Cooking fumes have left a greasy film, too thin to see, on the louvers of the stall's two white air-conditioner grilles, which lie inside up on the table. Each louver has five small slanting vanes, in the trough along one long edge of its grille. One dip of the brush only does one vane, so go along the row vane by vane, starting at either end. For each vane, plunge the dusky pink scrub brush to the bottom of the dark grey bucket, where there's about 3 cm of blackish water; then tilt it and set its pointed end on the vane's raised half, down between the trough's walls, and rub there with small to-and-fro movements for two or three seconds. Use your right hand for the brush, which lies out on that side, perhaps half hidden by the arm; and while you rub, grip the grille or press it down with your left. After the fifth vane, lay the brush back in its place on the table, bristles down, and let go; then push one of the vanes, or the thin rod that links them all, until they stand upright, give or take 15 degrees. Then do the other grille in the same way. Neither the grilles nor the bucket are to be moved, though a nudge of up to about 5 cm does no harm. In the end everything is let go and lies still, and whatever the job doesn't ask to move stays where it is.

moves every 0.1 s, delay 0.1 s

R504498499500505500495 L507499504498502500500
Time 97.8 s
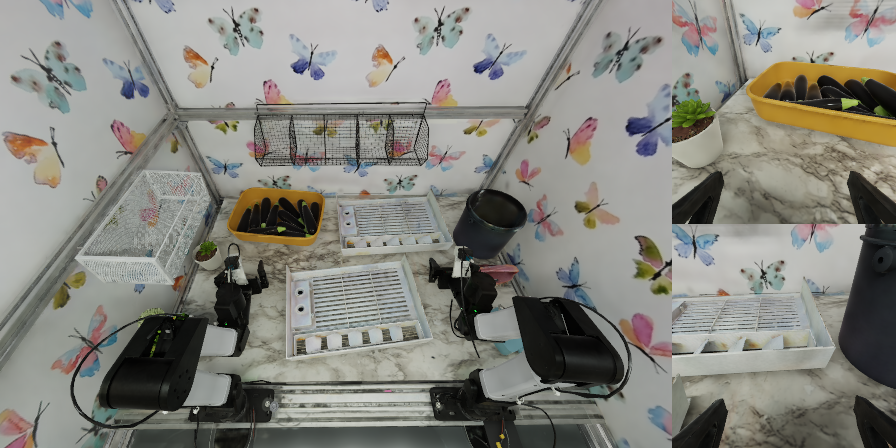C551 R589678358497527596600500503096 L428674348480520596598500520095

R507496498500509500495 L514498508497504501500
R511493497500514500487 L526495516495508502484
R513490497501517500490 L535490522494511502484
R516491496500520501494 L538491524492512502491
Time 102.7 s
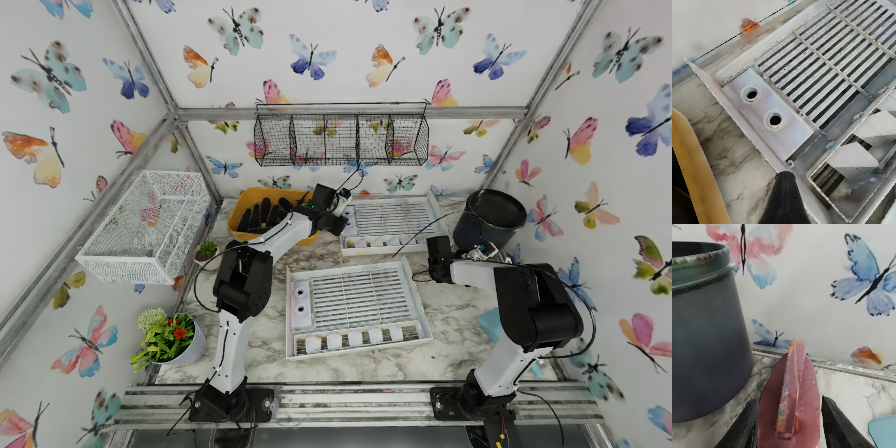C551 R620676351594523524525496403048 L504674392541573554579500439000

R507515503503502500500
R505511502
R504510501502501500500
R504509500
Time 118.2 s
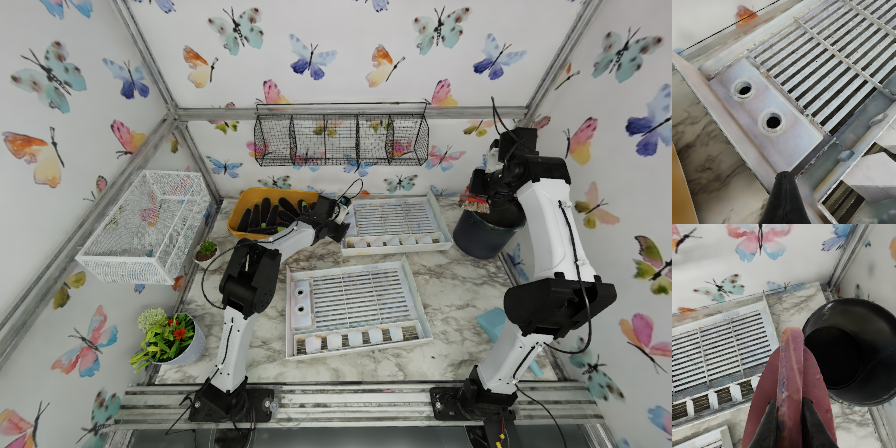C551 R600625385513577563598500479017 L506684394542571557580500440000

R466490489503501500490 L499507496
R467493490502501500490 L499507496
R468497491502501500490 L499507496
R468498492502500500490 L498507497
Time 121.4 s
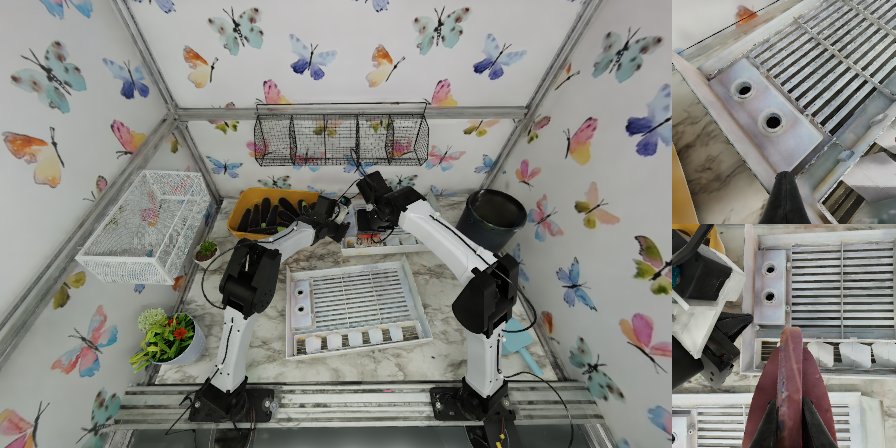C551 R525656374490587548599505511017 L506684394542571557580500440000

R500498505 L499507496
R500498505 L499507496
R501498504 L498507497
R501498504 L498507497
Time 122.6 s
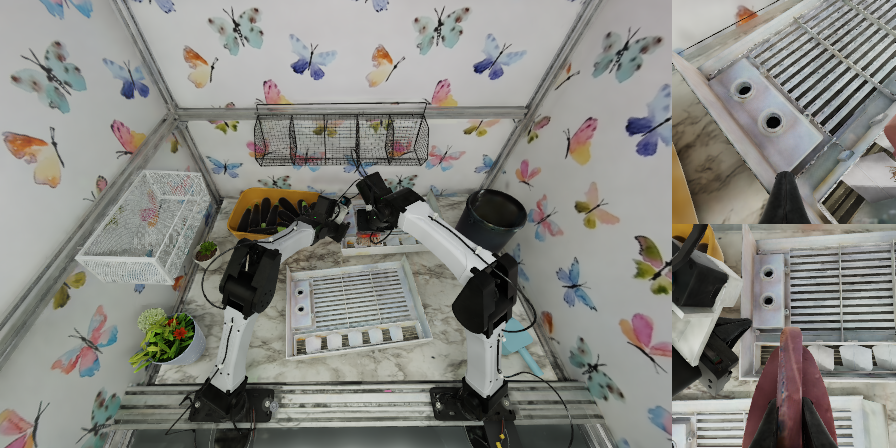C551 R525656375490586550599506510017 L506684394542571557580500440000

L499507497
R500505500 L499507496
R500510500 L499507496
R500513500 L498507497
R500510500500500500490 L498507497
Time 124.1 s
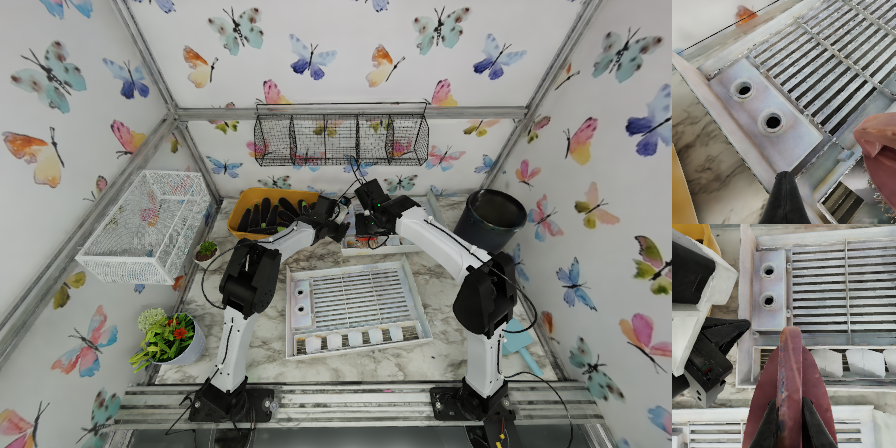C551 R524661376489585552599507510017 L506684394542571557580500440000

R511501488497499497490 L498507497
R507503496496499496490 L498507497
R502505504496500496490 L499507497
R499507510496500497490 L499507496
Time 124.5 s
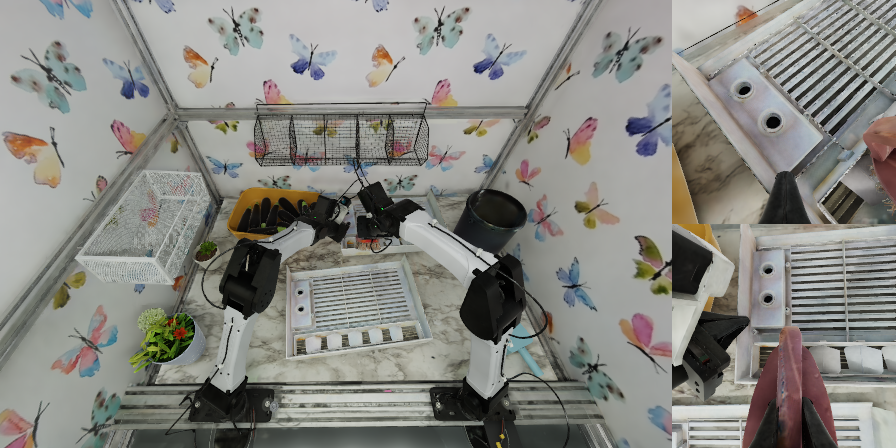C551 R525661374489585552599507510017 L506684394542571557580500440000

R503505504497500497490 L499507496
R508503494497500498490 L498507497
R513500485497499498490 L498507497
R515498479497499497490 L498507497
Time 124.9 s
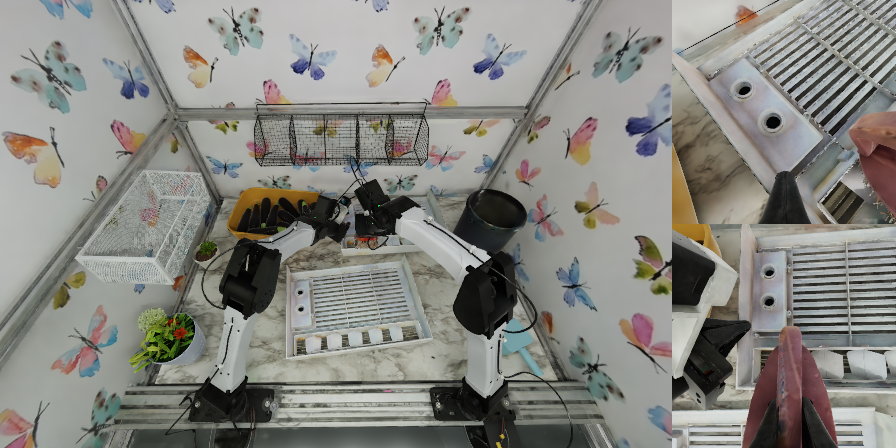C551 R524661376489584552599507510017 L506684394542571557580500440000

R512500486496499497490 L499507496
R508502494495500497490 L499507496
R503504504496500497490 L499507496
R500506509496500497490 L499507497
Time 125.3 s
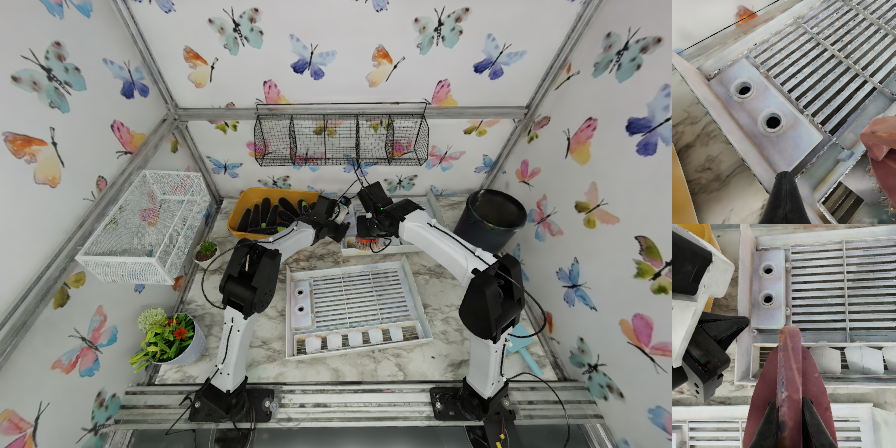C551 R525661374489585552599507510017 L506684394542571557580500440000

R503505503497499497490 L498507497
R508502494497499498490 L498507497
R513499485497500498490 L498507497
R515498480497500498490 L499507496
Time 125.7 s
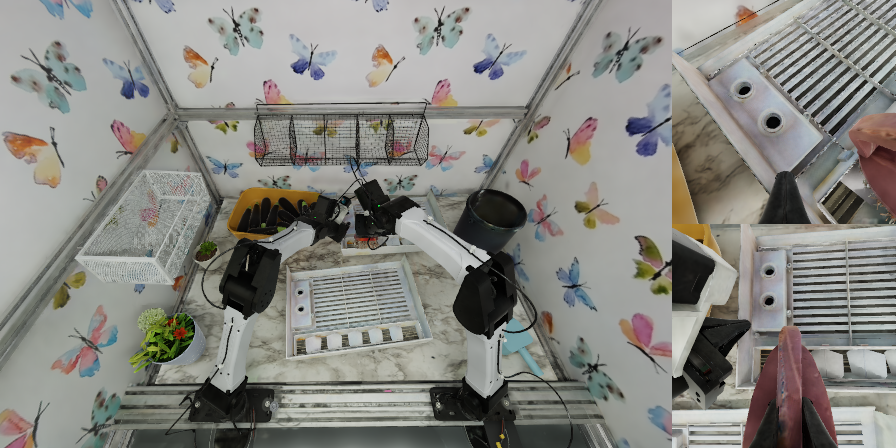C551 R524662376489585552599507510017 L506684394542571557580500440000

R512499486497500497490 L499507496
R508501495496500497490 L499507496
R503504504496500497490 L499507497
R500505510496500497490 L498507497
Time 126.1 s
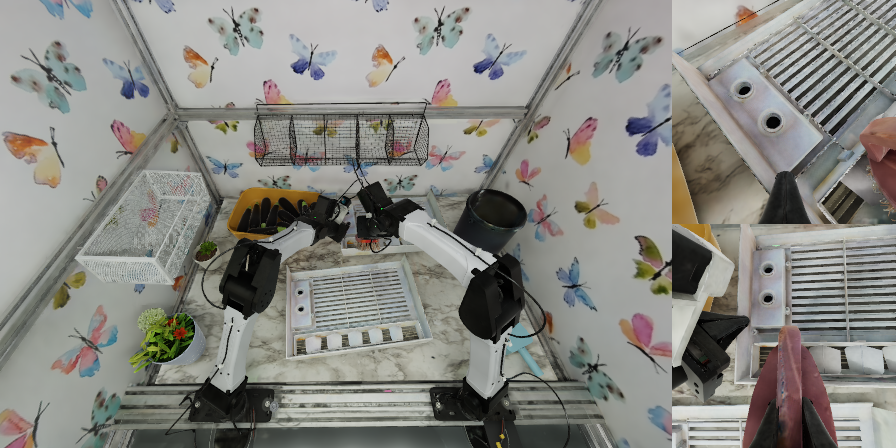C551 R525661374489585552599507510017 L506684394542571557580500440000

R503504504497500497490 L498507497
R508502494498500498490 L498507497
R509490491498500498490 L499507496
R508481492498500498490 L499507496
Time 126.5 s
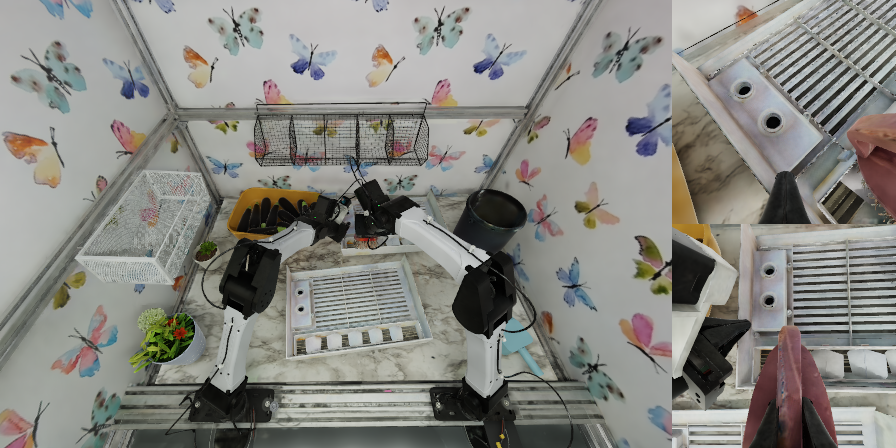C551 R524662376489585552599507510017 L506684394542571557580500440000

R511463494498500497490 L499507496
R514446497499501498490 L499507497
R531445502502504498490 L498507497
R549457502501507496490 L498507497
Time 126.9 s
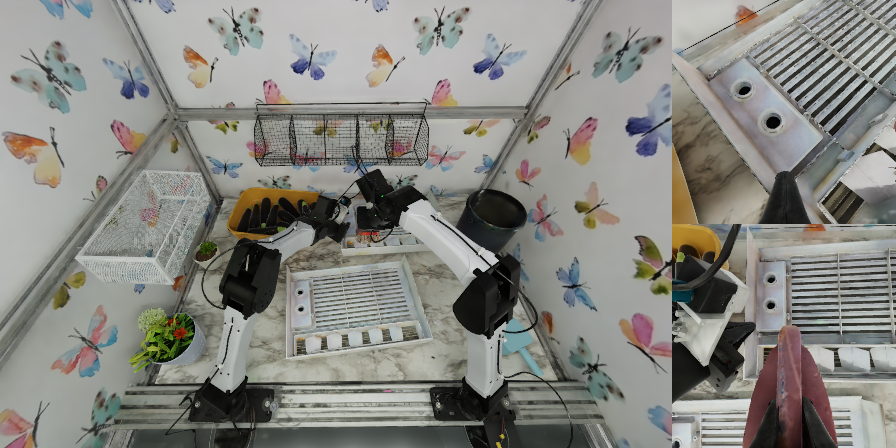C551 R525649376488584553599508510017 L506684394542571557580500440000

R561478498499508494490 L499507497
R562478496500507494490 L499507496
R554469495504505496490 L499507496
R548464495506504498490 L498507497
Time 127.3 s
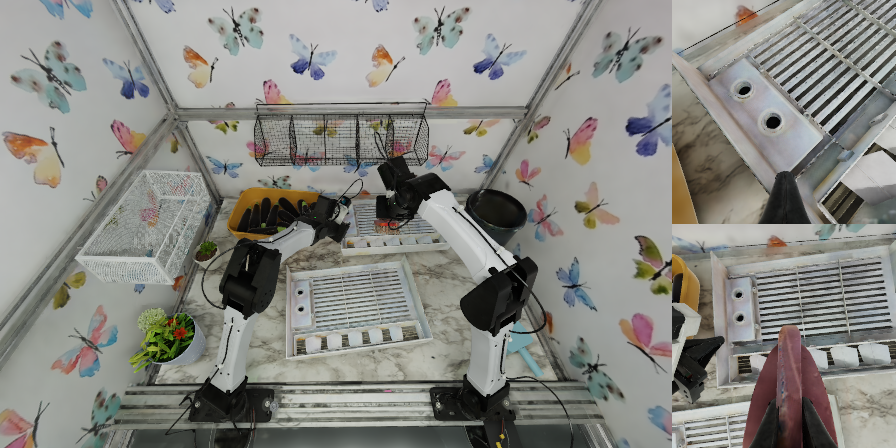C551 R541645379497585553600504499017 L506684394542571557580500440000

R546466497506504498490 L498507497
R545471497505504498490 L498507497
R547475498504504497490 L499507496
R547475497504504497490 L499507496
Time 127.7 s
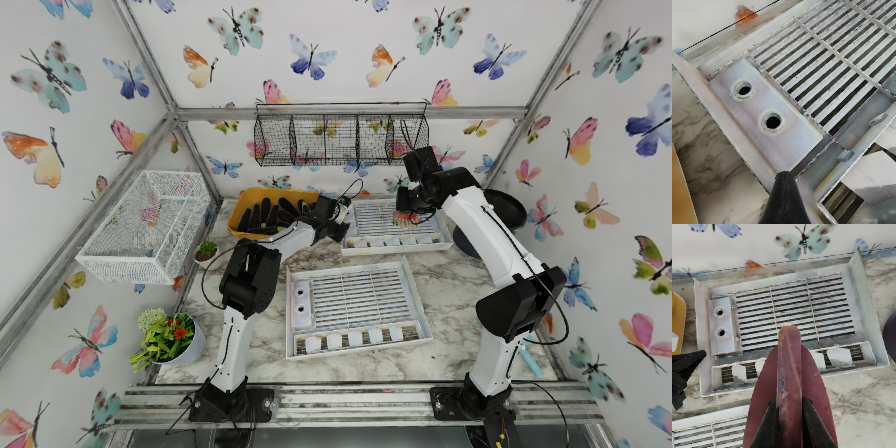C551 R555637380502582557600503492017 L506684394542571557580500440000

R546474497505504497490 L499507496
R545472497505504497490 L498507497
R545471497505504497490 L498507497
R545470497506503497490 L498507497
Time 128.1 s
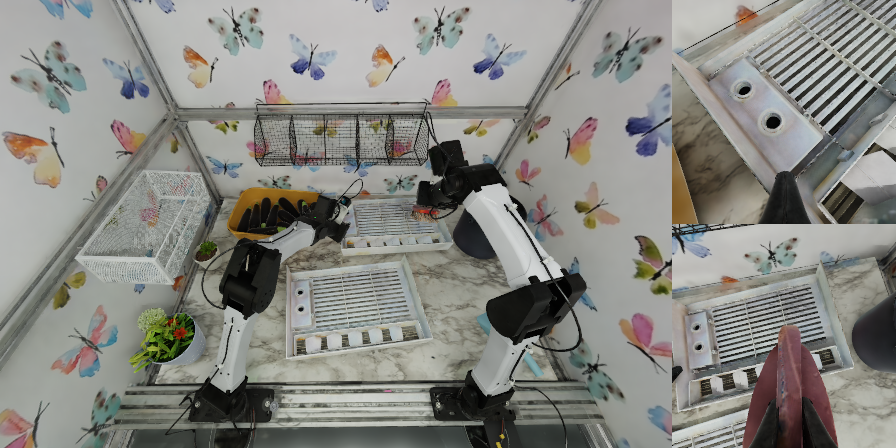C551 R571632381509580559599501484017 L506684394542571557580500440000

R545468498507503498490 L499507496
R545464499508503498490 L499507496
R543462499509502499490 L499507496
R542465500509501499490 L499507497
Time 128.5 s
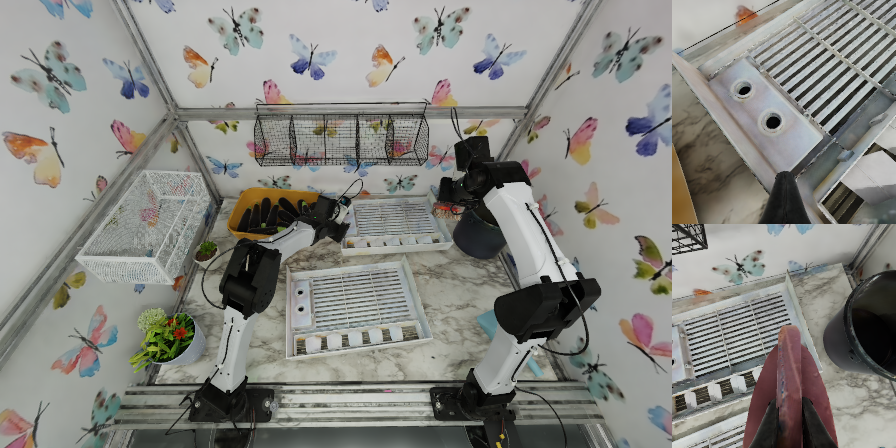C551 R586628382516578560597499476017 L506684394542571557580500440000

R541470500508501499490 L499507497
R541472502507500499490 L498507497
R541473504508500499490 L498507497
R541477506508499499490 L498507497
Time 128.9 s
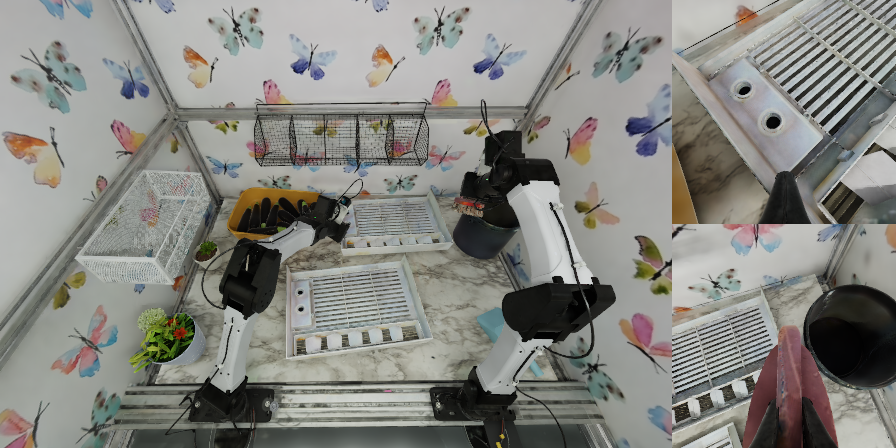C551 R601623382520576562596499471017 L506684394542571557580500440000

R540488508506498499490 L499507496
R540492511505498500490 L499507496
R540494515506498500490 L499507496
R540496517506498500490 L498507497
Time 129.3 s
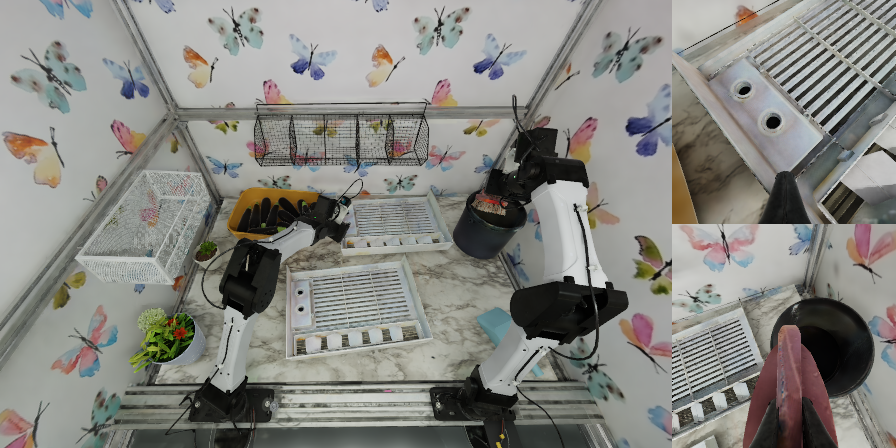C551 R616623383523575562594499466017 L506684394542571557580500440000

R537504518504497500490 L498507497
R534508519502497500490 L499507497
R525518521500496501490 L499507496
R517525521497495502490 L499507496
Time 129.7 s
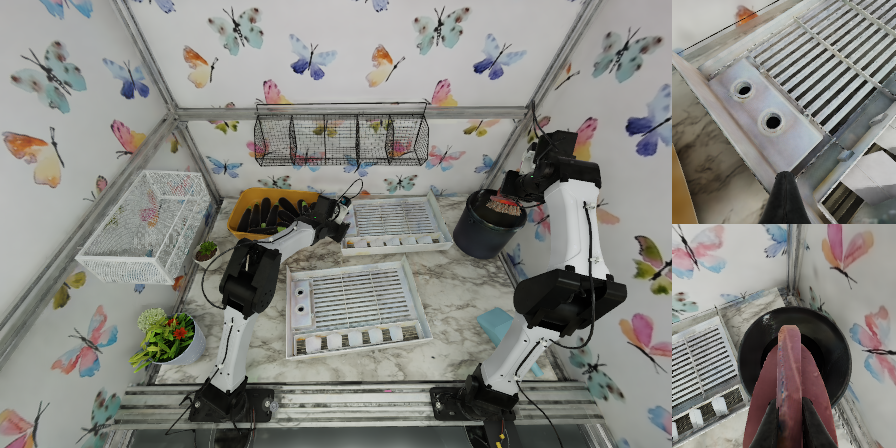C551 R629629386525576559593498463017 L506684394542571557580500440000

R511531519496495504490 L498507497
R507532518495496504490 L498507497
R504535515494496505490 L498507497
R504535513493496504490 L499507496
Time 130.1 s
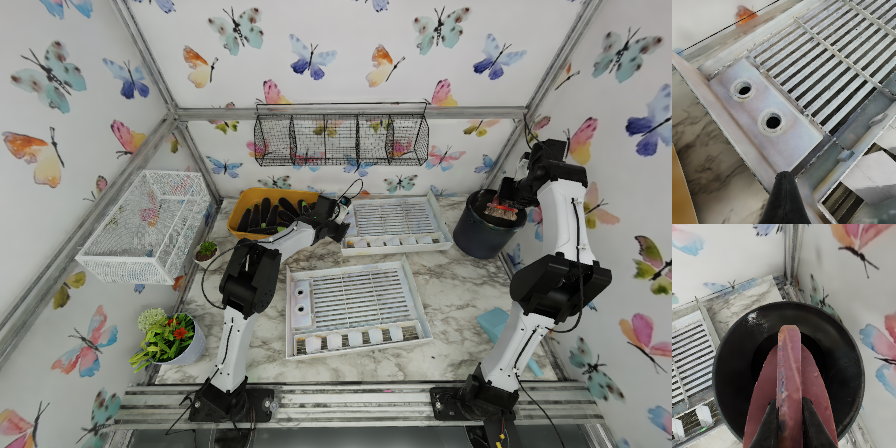C551 R632640390522581554593498464017 L506684394542571557580500440000

R503537512493496504490 L499507496
R503539510493497505490 L499507496
R502539508493497505490 L499507497
R502537508494497505490 L498507497
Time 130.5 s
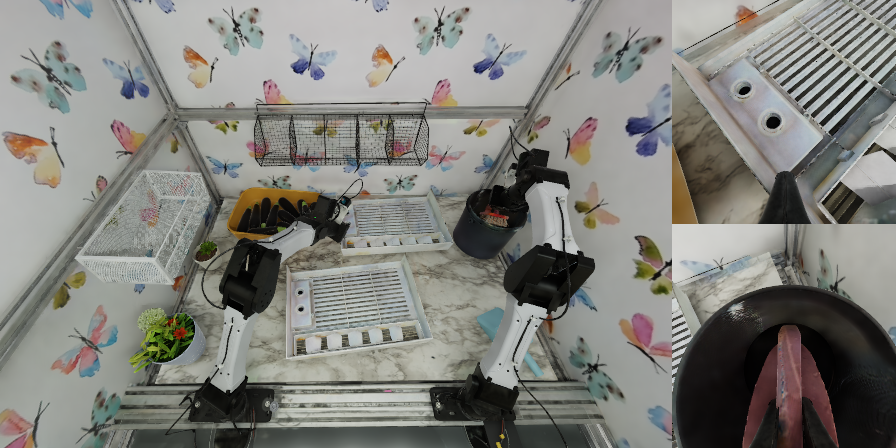C551 R633656394519588545594498465017 L506684394542571557580500440000

R502531507495497504490 L498507497
R502524507497498504490 L499507497
R502517506498498503490 L499507496
R502513506499498503490 L499507496
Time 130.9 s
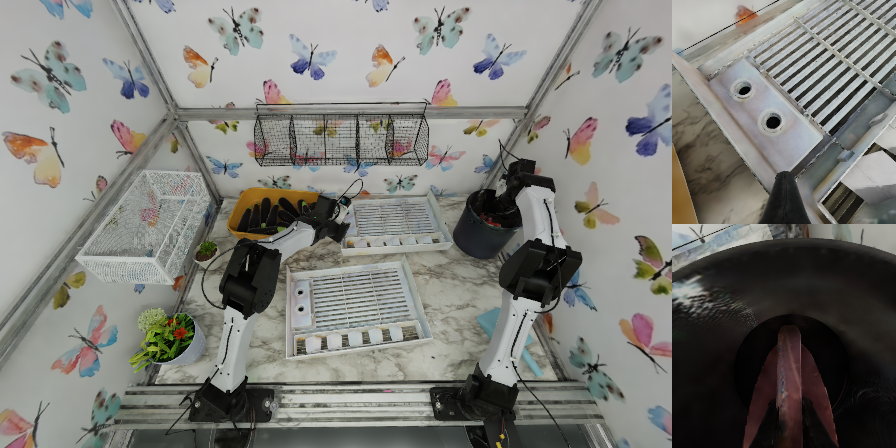C551 R633666395517591539594498465017 L506684394542571557580500440000

R501507504500498503490 L498507497
R501507503500498503490 L499507496
R501508502500498503490 L499506497
R501509502500498503490 L499507496
